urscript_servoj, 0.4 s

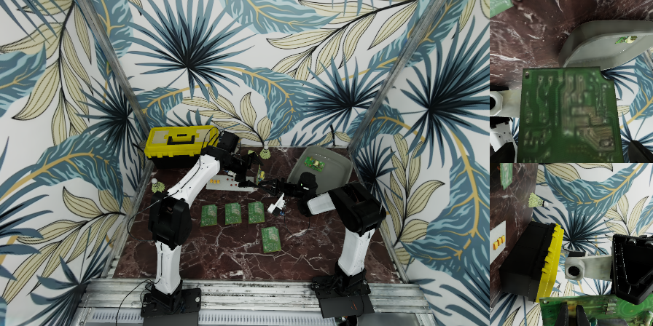R joints 16 111 42 70 -60 -107, 360 -47 170, 23 97 2, -29 5 96, 7. L joints -29 118 109 -49 47 -108, 378 -38 223, -5 -82 -57, 91 -27 31, 90. Camera -93 67 887, 63 -6 -78, -9 -100 1
servoj([0.2813, 1.9343, 0.7286, 1.2303, -1.0439, -1.8661]) # right
rq_move(235) # right
servoj([-0.4995, 2.0539, 1.9018, -0.8549, 0.8232, -1.8776]) # left
rq_move(1) # left

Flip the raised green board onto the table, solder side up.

rq_move(255) # right
servoj([-0.4995, 2.0649, 1.9080, -0.8630, 0.8232, -1.8776]) # left
